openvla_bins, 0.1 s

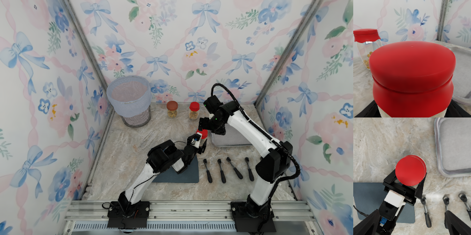R 172 73 831, -14 43 89, 98 20 6, 90. L 153 132 973, 52 -62 58, 85 41 -32, 74. Camera 901, 1 -63 -78

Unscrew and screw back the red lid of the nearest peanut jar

127 128 133 123 140 146 243 128 128 128 128 128 128 90
